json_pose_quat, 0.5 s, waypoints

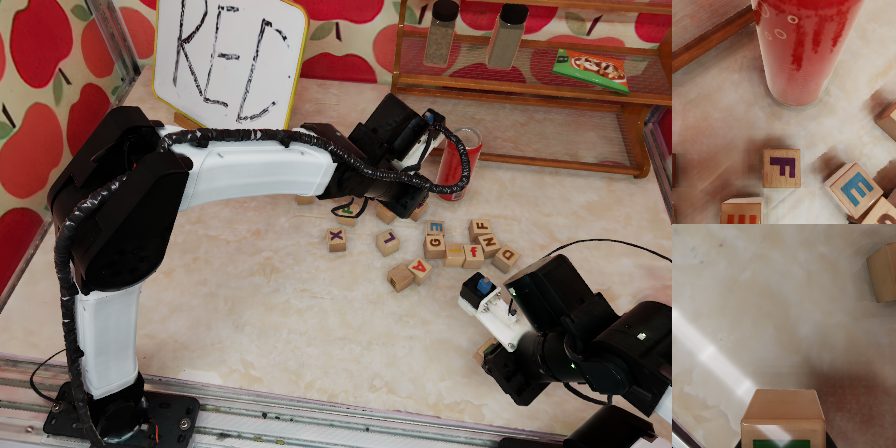R 120 -193 69, 24 24 -94, 71 -70 0, 29. L 371 -63 108, 51 -41 -75, -63 -78 1, 44. Camera -118 -8 695, 57 7 -82, 12 -99 0
{"right": {"position": [0.120, -0.193, 0.069], "rotation": [0.066, -0.908, -0.381, -0.162], "gripper": 0.029}, "left": {"position": [0.371, -0.063, 0.108], "rotation": [0.119, 0.884, -0.309, 0.331], "gripper": 0.044}}

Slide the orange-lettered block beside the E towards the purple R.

{"right": {"rotation": [0.066, -0.908, -0.381, -0.161], "gripper": 0.018}, "left": {"position": [0.374, -0.065, 0.076], "rotation": [0.112, 0.888, -0.306, 0.325], "gripper": 0.045}}
